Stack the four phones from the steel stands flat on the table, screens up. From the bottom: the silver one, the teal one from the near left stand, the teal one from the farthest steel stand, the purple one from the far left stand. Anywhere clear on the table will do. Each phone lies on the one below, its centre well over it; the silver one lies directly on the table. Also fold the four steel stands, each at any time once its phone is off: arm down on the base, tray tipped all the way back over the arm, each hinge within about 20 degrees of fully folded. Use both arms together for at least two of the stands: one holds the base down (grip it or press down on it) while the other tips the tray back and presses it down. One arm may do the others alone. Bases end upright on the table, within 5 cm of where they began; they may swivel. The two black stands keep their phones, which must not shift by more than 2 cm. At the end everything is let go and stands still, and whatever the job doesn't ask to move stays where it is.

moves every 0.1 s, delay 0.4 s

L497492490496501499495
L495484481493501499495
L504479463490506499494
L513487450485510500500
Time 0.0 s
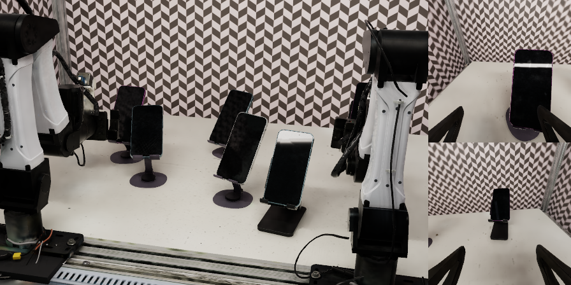C522 R583605527524509597597506475099 L431610559511515598599502488098

L535512447480517504500
L554530449478522508500
L564536455479523510500
L563529459483520510500
L560509467487514508500
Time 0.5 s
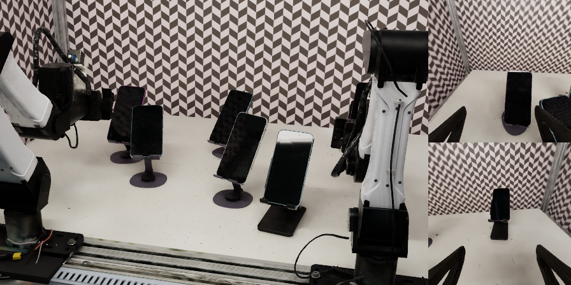C522 R583605527524509597597506475099 L433593549518510598598499482091

L560493476490509506500
L562484485490504504500
L561487490488501504500
L560489489489498504500
L559488485491496504500
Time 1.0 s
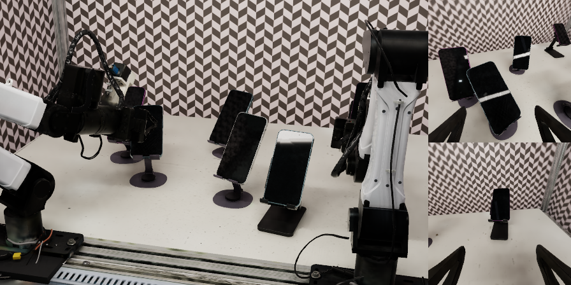C522 R583605527524509597597506475099 L462601529549532581585501448091

L558492479493496504500
L554498475495495505500
L541502477497495505500
L531502480498495504500
L518499487500494503500
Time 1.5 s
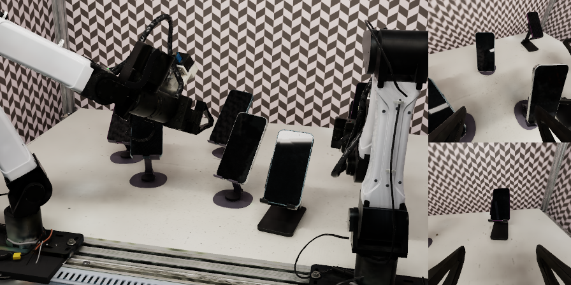C522 R583605527524509597597506475099 L493597521555547569579499438091

L513497492501494502500
L506497497501495501500
L501497502501496501500
L497497504501496501500
L498496504502497501500
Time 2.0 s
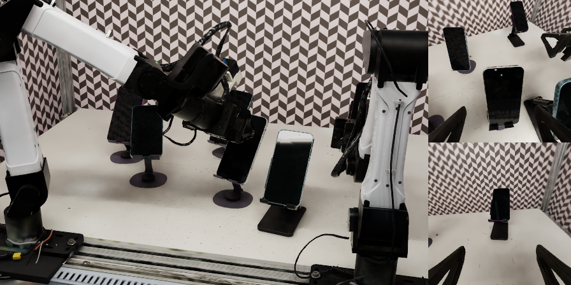C522 R583605527524509597597506475099 L511598510553553566578500437091

L499495504502497501500
L499495504502497500500
L500496503
L499498502
hold
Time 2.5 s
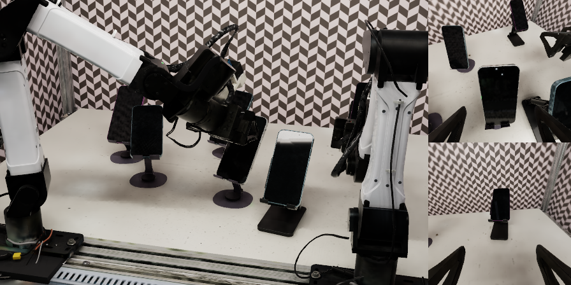C522 R583605527524509597597506475099 L512599509551553567579501439091

hold
hold
hold
L508506506500499501500
L514511514500497502500
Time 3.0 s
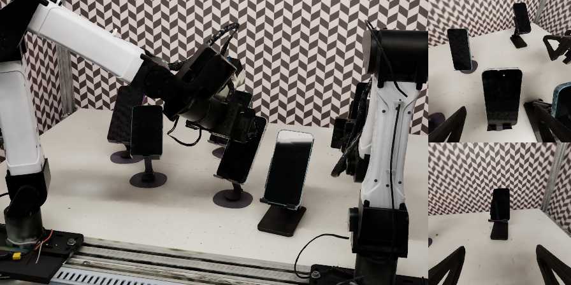C522 R583605527524509597597506475099 L511598510550552569581502441091

L518516520500496502500
L518517523501496501500
L514510523501497499500
L512505520501498497500
L508499513501500496500
L506496507501501497500
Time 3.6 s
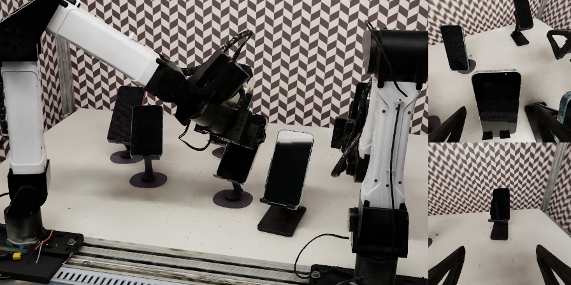C522 R583605527524509597597506475099 L516602512546554570582505442091

L505496504501501497500
L504497503
L504498503
L503499502
L502499502
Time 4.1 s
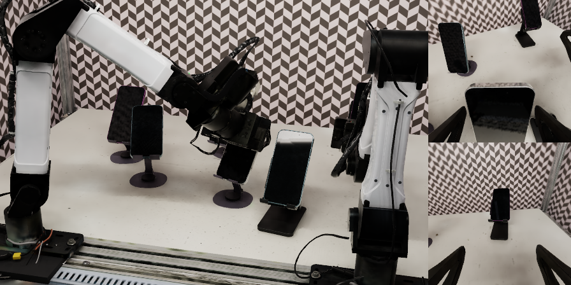C522 R583605527524509597597506475099 L518605518544554572584505446091

L501500501
L501501501499501500464
L500501500499501500464
L500501499499501501481
L500502499500501501484
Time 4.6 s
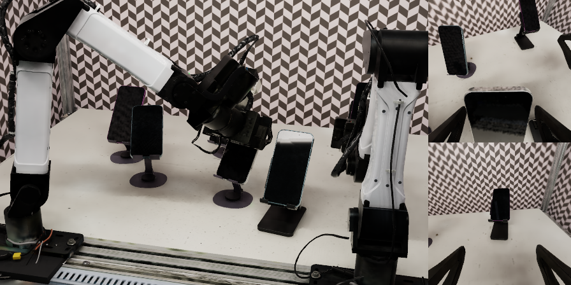C522 R583605527524509597597506475099 L519605518545552572584504445091

L500501499500500501484
L499501499500500501484
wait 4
L500498500
L500495500500500500490
L501491500
L501488501501500498490
L503474503501499496490
L505460504503498493490
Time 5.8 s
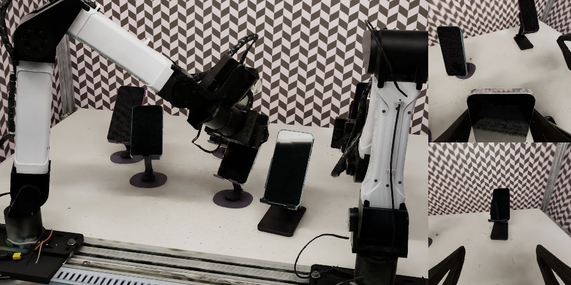C522 R583605527524509597597506475099 L519604518545553572583504445071

L506445506504498491490
L505435507504498489490
L487449498502506498490
L470464489501514507490
L453488478498522516490
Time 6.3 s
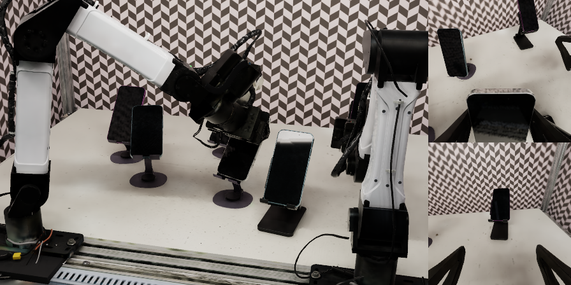C522 R583605527524509597597506475099 L520601518545554571583505444071

L445508470497528522490
L441526463495532525490
L441533459494534526490
L443533460494535525490
L445530462494536524490
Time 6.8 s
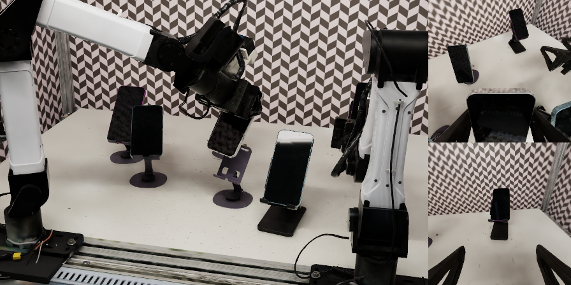C522 R583605527524509597597506475099 L513590516551557565575509434071

L446530466494536524490
L446531468495537524490
L447535472494538524490
L447538475493539524490
L450543484493538524490
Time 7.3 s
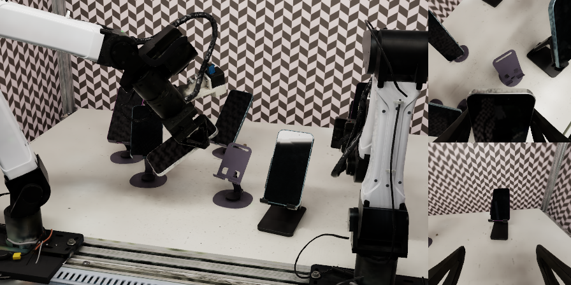C522 R583605527524509597597506475099 L490602503549578539538521410071

L453547489493538525490
L458547492492536522490
L461544493490534520490
L468533492490529513490
L474524491491524509490
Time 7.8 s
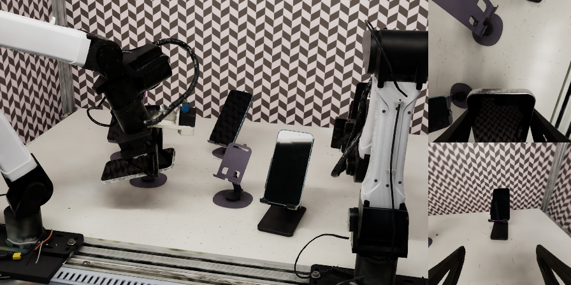C522 R583605527524509597597506475099 L470615498531594515493518402071

L484513490494517504490
L490507490495511502490
L493503490496506501490
L494503490496503501490
L494503490496501501490
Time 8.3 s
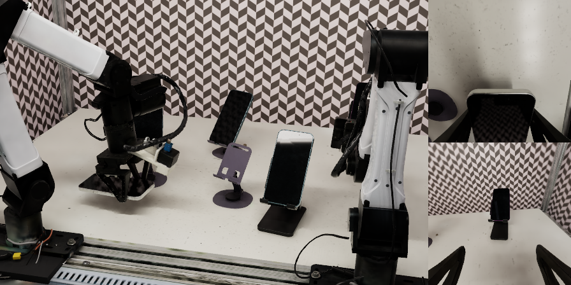C522 R583605527524509597597506475099 L458629499512599499459504409071

L494503490496500501490
L494502491496500501490
L495501494
L497500497
hold
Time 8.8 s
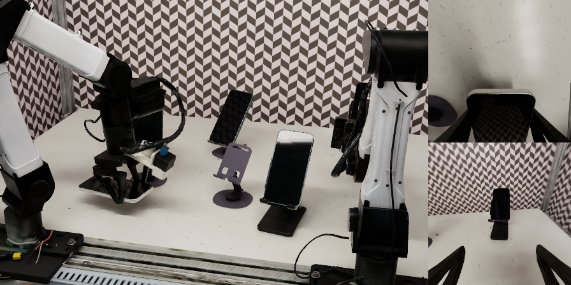C522 R583605527524509597597506475099 L458630498511599497453503412071

hold
L501498501
L501498501
hold
hold
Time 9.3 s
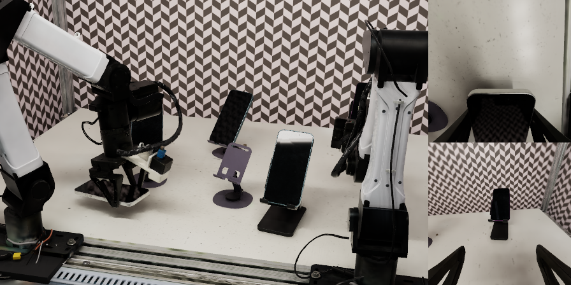C522 R583605527524509597597506475099 L456631496510599493452499412071

L501502501
L501506501
L501507501
L501510501
L503511502
L503511503
L503512503
L503512503
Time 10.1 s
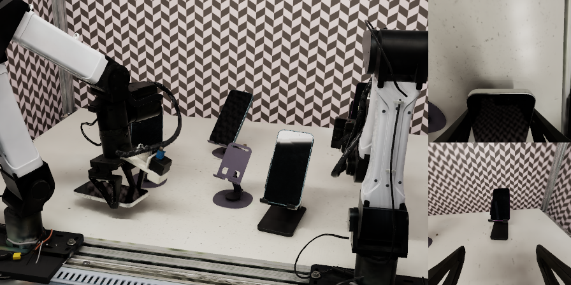C522 R583605527524509597597506475099 L456632496510599493452499412071

L503512503
L503512503
L503513503
L503512502
L503513502
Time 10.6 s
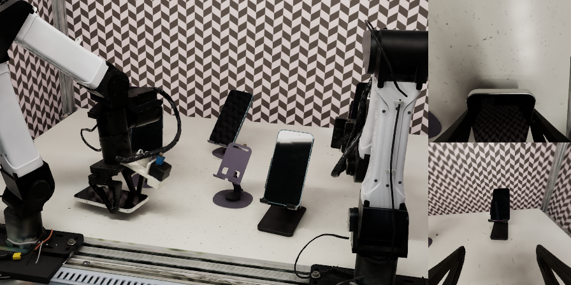C522 R583605527524509597597506475099 L456635496510599493452499412071

L503513503
L503512503
L500500500
L500500500
hold
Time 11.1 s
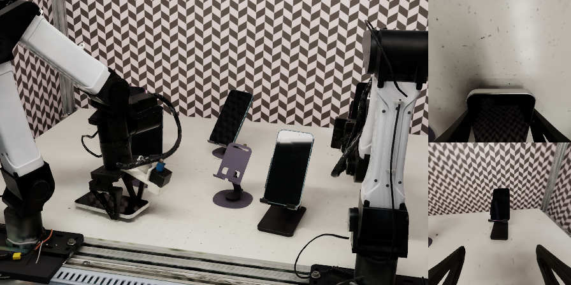C522 R583605527524509597597506475099 L456638496510599493452499412071

hold
L501500501500500499514
L501499501500500500514
L501499501500500500511
hold
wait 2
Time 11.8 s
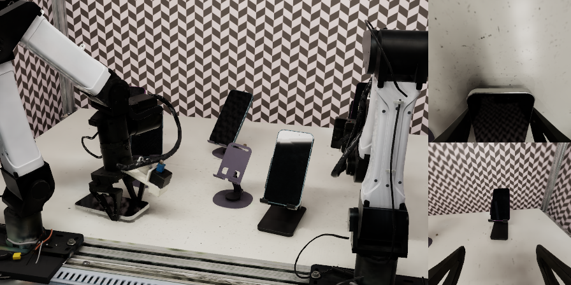C522 R583605527524509597597506475099 L456638496511599493453499412078

hold
hold
hold
hold
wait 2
L501485501500499500500
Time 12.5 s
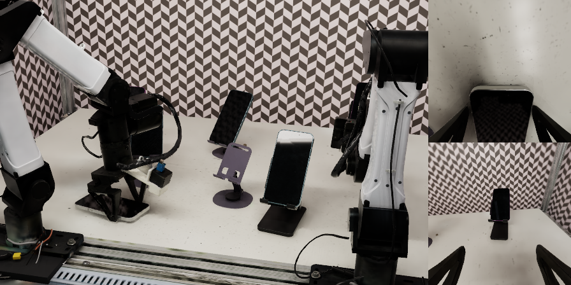C522 R583605527524509597597506475099 L456638496511599494453499412084

L501469502501498500500
L504450513503486500511
L505438520504475501511
L501445527504462503509
L496455530504453503500
L492471530504448503500
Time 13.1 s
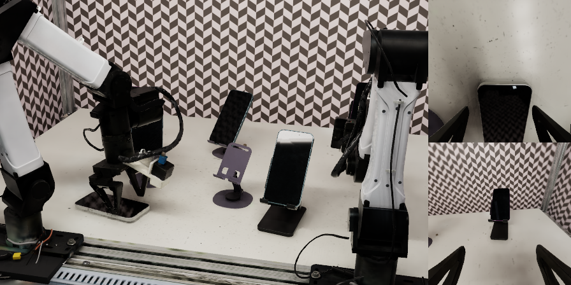C522 R583605527524509597597506475099 L457632498512599495453501412086

L493479533504446502500
L496485537506445500500
L498487540507444499500
L499488542509444497500
L500488544510444495500
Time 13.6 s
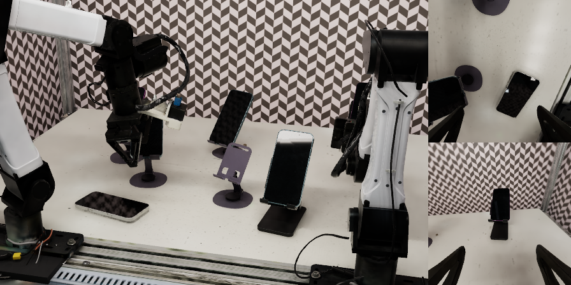C522 R583605527524509597597506475099 L462611509515598508496509400097

L498488545511444493500
L498487546513444491500
L499486547514444489500
L499485548516445487500
L499485547516447486500
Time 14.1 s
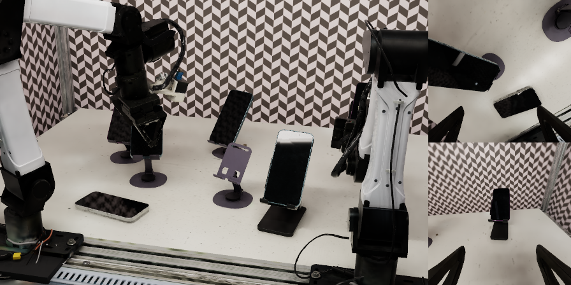C522 R583605527524509597597506475099 L463606521508597521556513418097

L498484546516449485500
L498486540515458487500
L497488533513466489500
L496492524510477494500
L497494518508485497500
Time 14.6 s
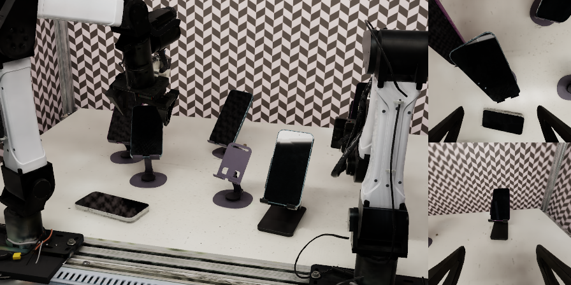C522 R583605527524509597597506475099 L463601535502594535594510468097

L497496515507491499500
L497497513506493500500
L497497512506495500500
L497497512506495500500
L498498510505496501500
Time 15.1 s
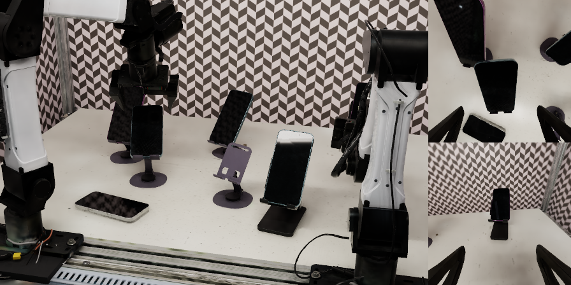C522 R583605527524509597597506475099 L463599541499591542600502499097

L499500507503498501500
L499501504
hold
hold
hold
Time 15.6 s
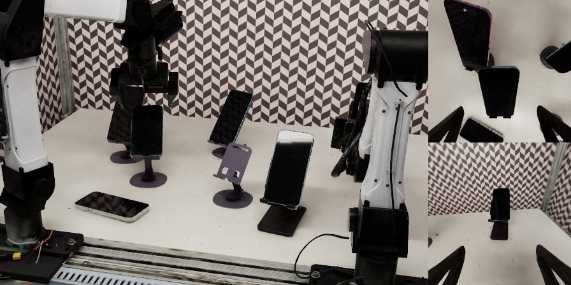C522 R583605527524509597597506475099 L463598544497589546600501503097

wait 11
L500510504499500499500
L499520509498500498500
L500529514498500498500
L502535516497501497500
L505531514498502497500
L506524513500502497500
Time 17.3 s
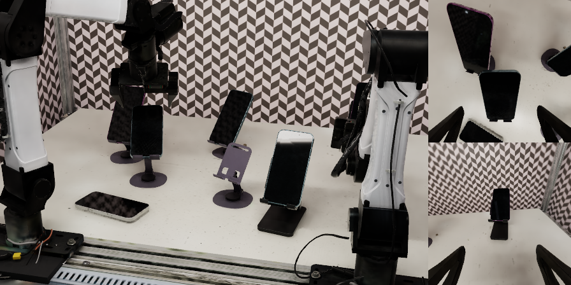C522 R583605527524509597597506475099 L462598545497588547600501504097

L507513509501502498500
L507508506
L505506503
L504505501
L503506500
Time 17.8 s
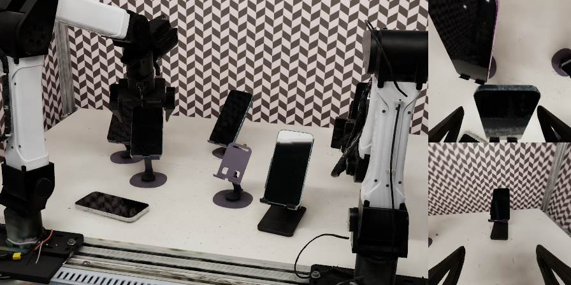C522 R583605527524509597597506475099 L461609550498590544600500505097

L503506500
L502506499
L502504499
L501502499500500500460
L501500500500500499460
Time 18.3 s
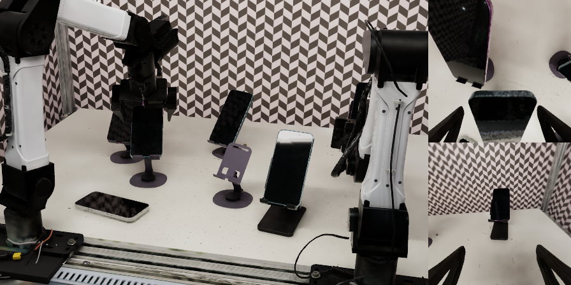C522 R583605527524509597597506475099 L462609551499589545600499504097

L501500500500500500475
L500500499500500500484
L501500499500500500484
L500500500500500500484
hold
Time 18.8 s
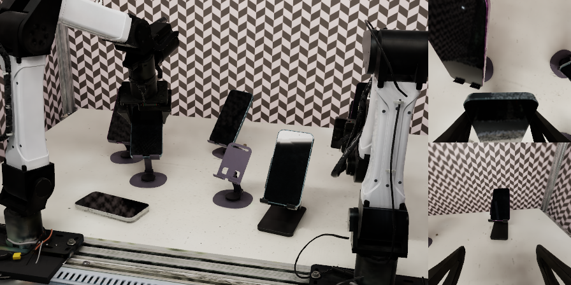C522 R583605527524509597597506475099 L462610551499589545600499504071

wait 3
L500497501
L500494503
L500491504501500499490
L501487506
L501475512503500499490
L501463518504500498490
L498453518504497496490
L495451514503494494490
L486470486494486491490
L479490460486478488490
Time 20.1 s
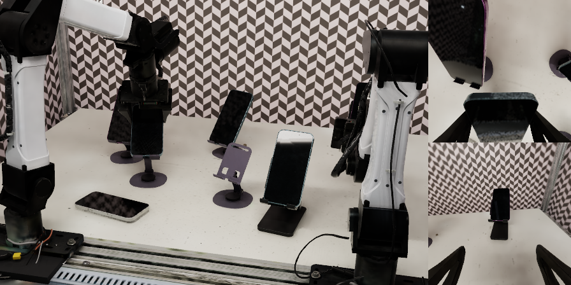C522 R583605527524509597597506475099 L462608552499590545600499504071

L473502440481471486490
L470500431480466484490
L471499430480463485490
L473502431480461487490
L475514431478461489490
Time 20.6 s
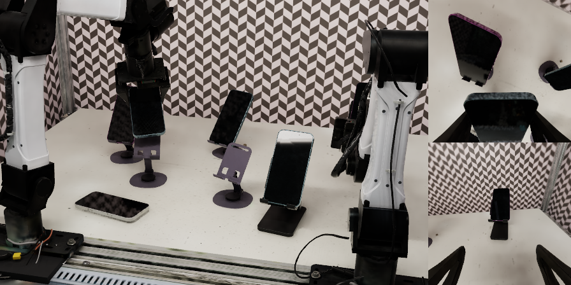C522 R583605527524509597597506475099 L460600551501592540598491517071

L475523431477460490490
L478538437479463492490
L482548445482466493490
L488548458487473495490
L493542471492478495490
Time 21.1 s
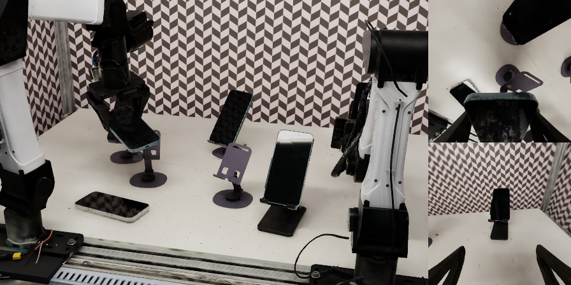C522 R583605527524509597597506475099 L450605526503598517580487558071

L498528484497483495490
L500519490499487495490
L502506497501491495490
L503499500501494496490
L502495501501496497490
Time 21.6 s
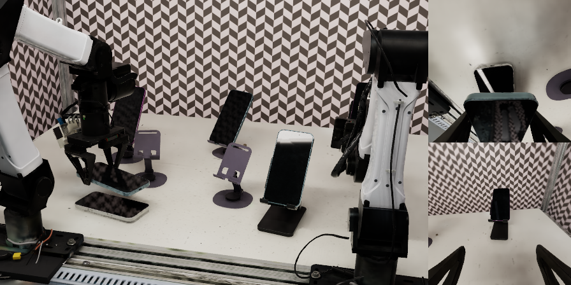C522 R583605527524509597597506475099 L442626505503600494556503583071

L501495499501497498490
L499495498500497499490
L499495497
L498496497
L498497496
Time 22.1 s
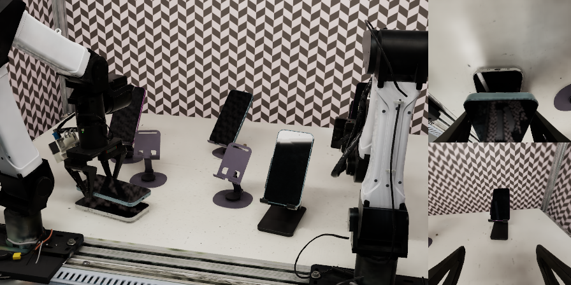C522 R583605527524509597597506475099 L442630504506600495550501587071

L498498496
L499498497
hold
hold
L501499501
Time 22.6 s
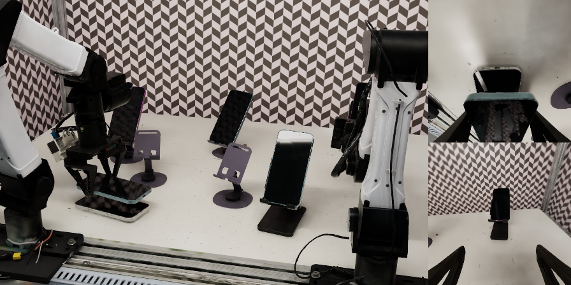C522 R583605527524509597597506475099 L442629504507600496548500588071

L501499502
L501499502
L501499502
L501499502
L501499502
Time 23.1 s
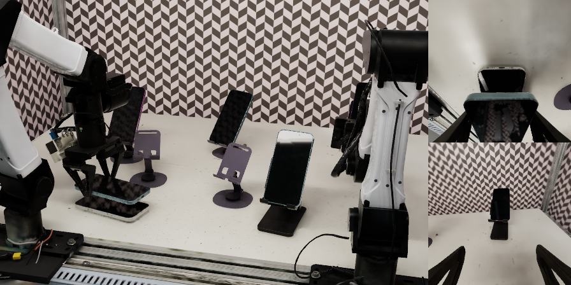C522 R583605527524509597597506475099 L442629503507600495547502588071

L501499502
L501499502
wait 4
L498509501
L497518501
L496523501
L496526498
L498519499
L499512500
L499508499
L497508497
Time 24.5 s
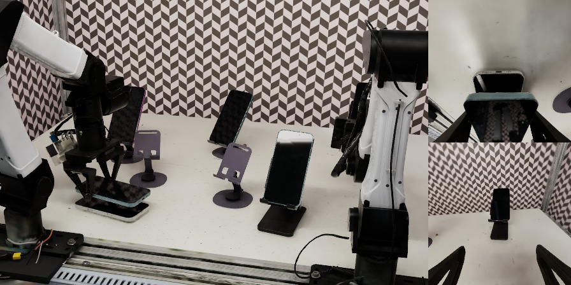C522 R583605527524509597597506475099 L441632504507600496547500588071

L497508496
L496508495
L497506495498500501514
L498504497499500501514
L499502499500500500511
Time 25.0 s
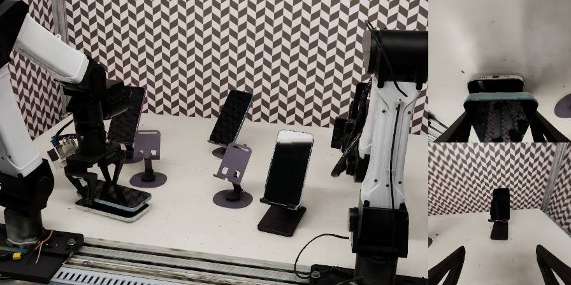C522 R583605527524509597597506475099 L442634505508600497547499588071

L499502499
L499501499
hold
hold
hold
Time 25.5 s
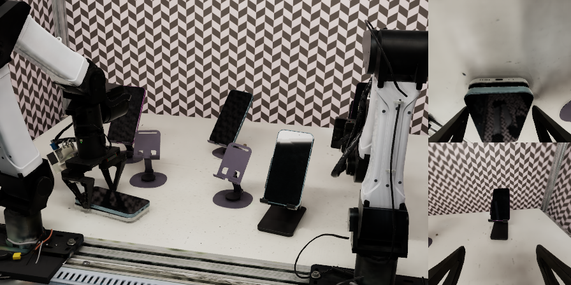C522 R583605527524509597597506475099 L441635504508600496547500588084

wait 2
L500485500
L501471501
L508451512503505499505
L514438522507510498505
L518432526509517498510
L518432525510521499507
L523440528513527501506
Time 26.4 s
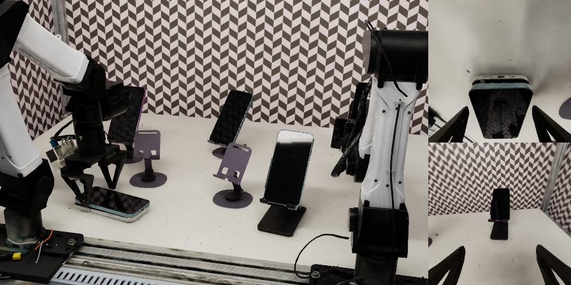C522 R583605527524509597597506475099 L442632504508600495547500588085

L528449534516532503500
L536465541521536504500
L541476548525538504500
L547487555528539503500
L552490562532540501500
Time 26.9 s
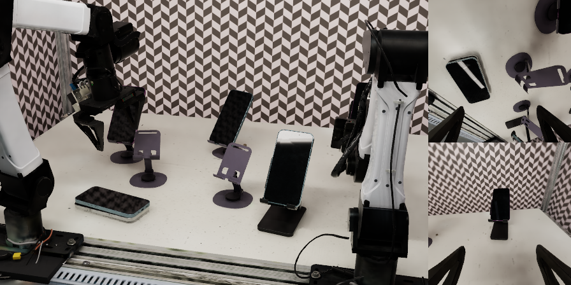C522 R583605527524509597597506475099 L452605519515598510564482575097

L558492568535540500500
L561492570537541499500
L565489569539540499500
L568487566542539500500
L570483560544537501500
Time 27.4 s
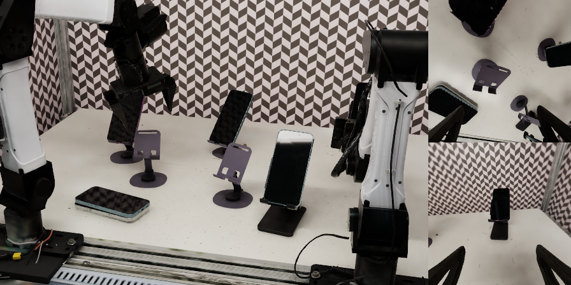C522 R583605527524509597597506475099 L466602534520595525591473532097

L571479556546536501500
L567477551546532502500
L563475546545529502500
L552474537539523501500
L542472529534517499500
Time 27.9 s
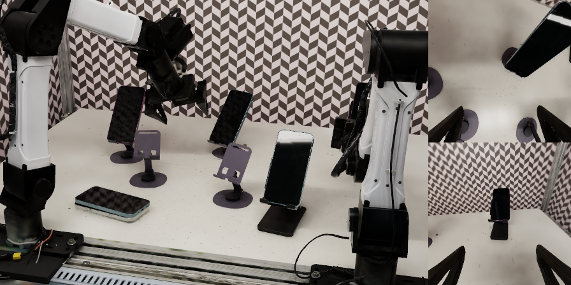C522 R583605527524509597597506475099 L487608553534583544594474476097

L529471522525510497500
L520473516518506496500
L514479511512503496500
L512483508509502496500
L511485507507501496500
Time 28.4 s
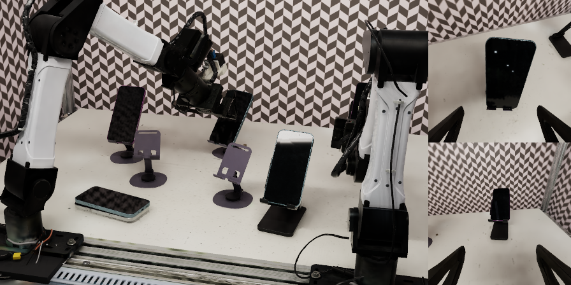C522 R583605527524509597597506475099 L504609565547566559581495441097

L510486506506501496500
L509488505505500497500
L507490504504500497500
L505491503503500498500
L503493503
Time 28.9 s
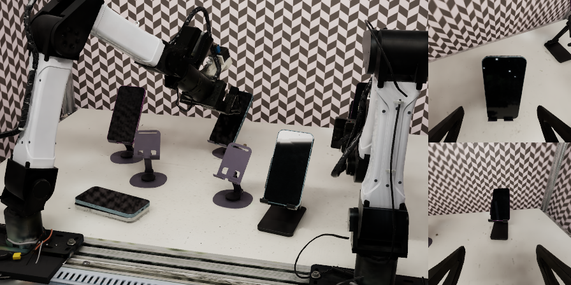C522 R583605527524509597597506475099 L506606567549560563578500438097

L501495502
hold
hold
L499502499
L499502499
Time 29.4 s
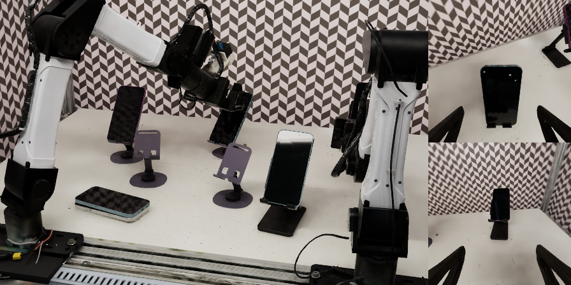C522 R583605527524509597597506475099 L508603568551556565578501438097

L499502499
L499502499
L499502499
L499502499
L499502499
L499502499
L499502499
hold
L499502499
L506506507
L513511514
L519515520499501500500
L520516521
L516511518
L514506514
L509501508
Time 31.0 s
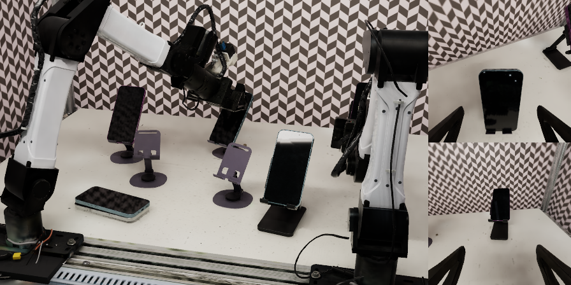C522 R583605527524509597597506475099 L510605571551557565578501438097

L506498504
L503497501
L503496501
L503497501
L502497501
